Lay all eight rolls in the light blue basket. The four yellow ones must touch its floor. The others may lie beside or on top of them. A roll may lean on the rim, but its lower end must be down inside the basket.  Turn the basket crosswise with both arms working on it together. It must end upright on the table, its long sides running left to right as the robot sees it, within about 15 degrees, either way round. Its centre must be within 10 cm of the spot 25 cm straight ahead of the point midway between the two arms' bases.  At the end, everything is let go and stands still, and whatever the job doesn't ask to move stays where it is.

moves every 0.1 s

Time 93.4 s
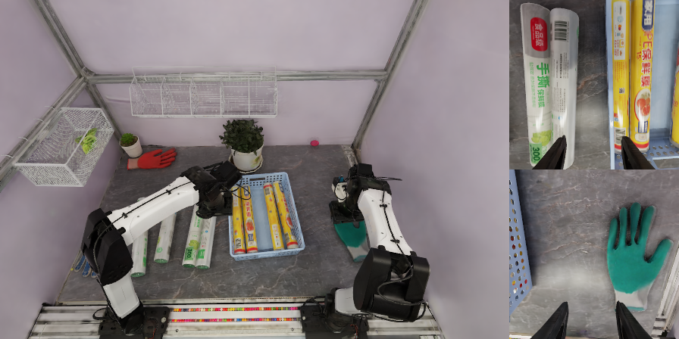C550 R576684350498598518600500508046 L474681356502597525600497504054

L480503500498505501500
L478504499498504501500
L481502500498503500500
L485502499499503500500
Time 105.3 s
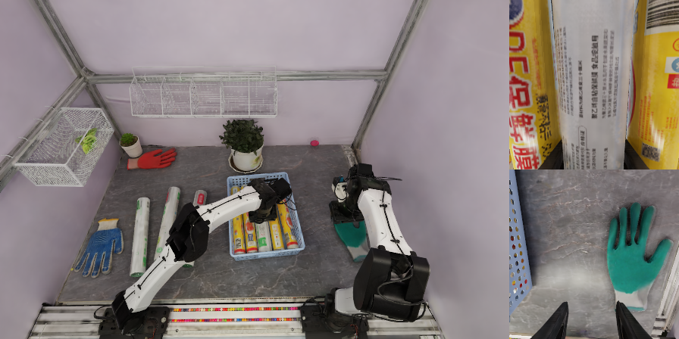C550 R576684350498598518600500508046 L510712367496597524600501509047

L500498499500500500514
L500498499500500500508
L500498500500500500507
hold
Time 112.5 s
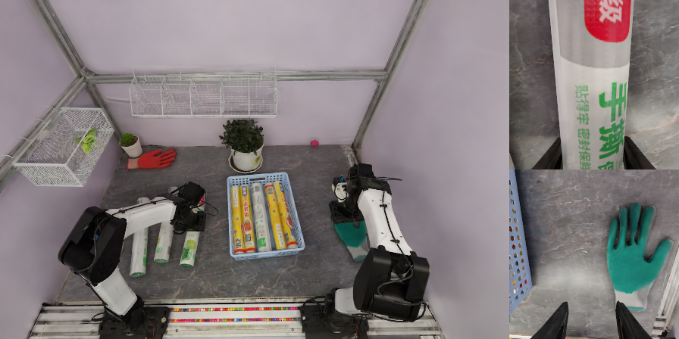C550 R576684350498598518600500508046 L447714359502597523600500495055

L499508500501500501460
L499506499500500501460
L499504499500500501460
L499504499500500501460
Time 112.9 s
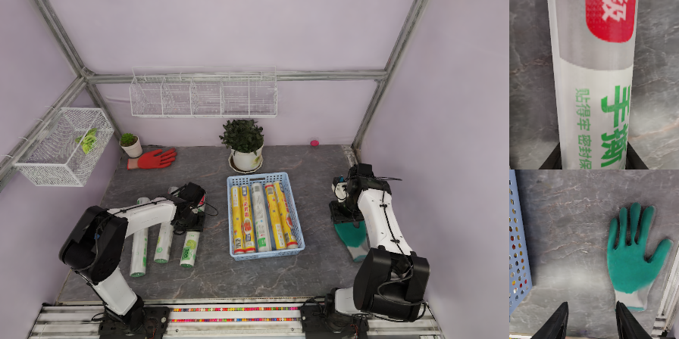C550 R576684350498598518600500508046 L447714359501597523600500495047

L499504499500500501460
L500480499
L500455499
L516439502500497501490
L533427506502493500490
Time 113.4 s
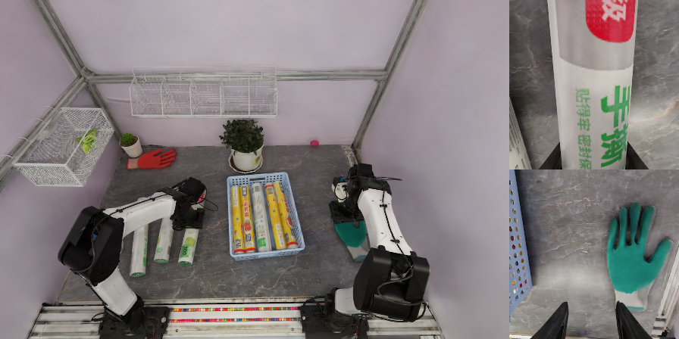C550 R576684350498598518600500508046 L448706359500598521600501496047

L550429508504490499490
L555439502502487500490
L535464496498487502490
L514481493496488504490
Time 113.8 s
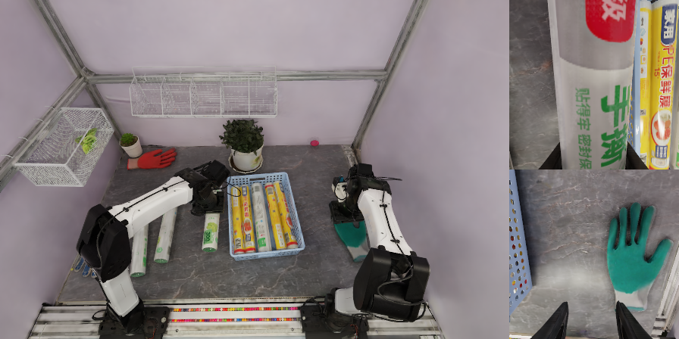C550 R576684350498598518600500508046 L468690363503597525600497502047

L496489491497490505490
L492489495499493504490
L495487499502496502490
L498486502503497501490
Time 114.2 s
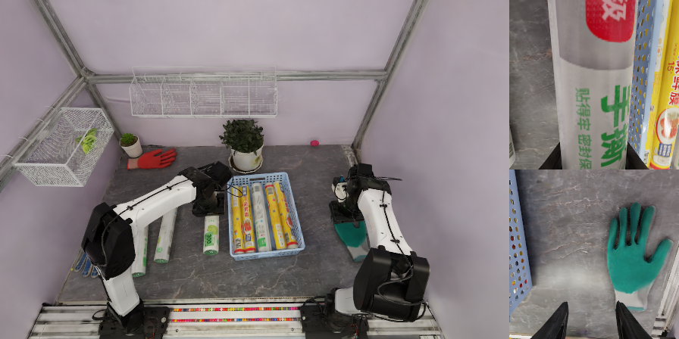C550 R576684350498598518600500508046 L466691360498598520600500507047

L499486503504498501490
L500486503504498501490
L500488503504498500490
L500491502
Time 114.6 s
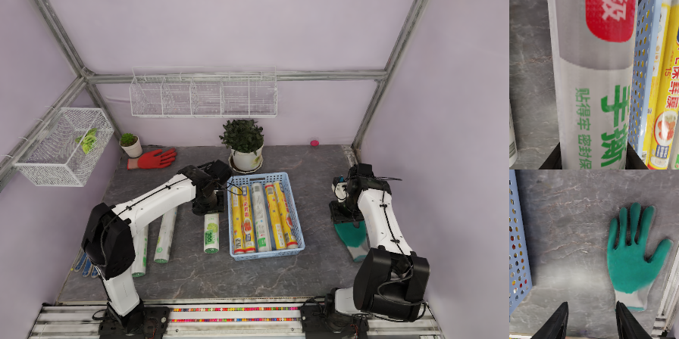C550 R576684350498598518600500508046 L466689362497597522600501510047

L500494499
L501494499
L501494499
L501494500
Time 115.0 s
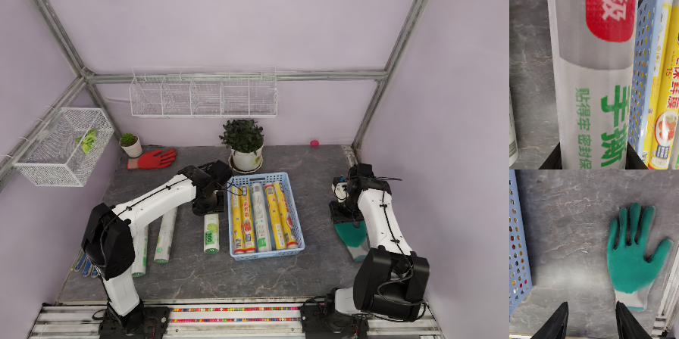C550 R576684350498598518600500508046 L466688361496597523599502510047

L500495500
L500497501
hold
hold
